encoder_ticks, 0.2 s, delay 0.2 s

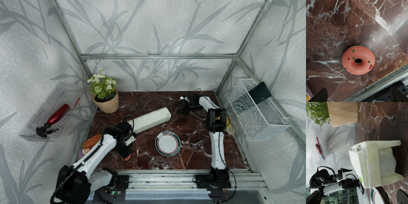R joints 1 147 123 -74 -79 -9, 472 -133 104, -4 98 -20, -1 -20 -98, 92. L joints -22 68 48 -70 -1 19, 154 241 90, -1 1 -100, -67 -75 0, 76. Camera -108 53 898, 63 0 -77, -1 -100 0
2057,3723,3443,1201,1154,1951,92,1801,2823,2593,1250,2035,2267,76

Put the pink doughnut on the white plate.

2057,3723,3443,1201,1154,1951,94,1804,2828,2565,1286,2037,2271,76
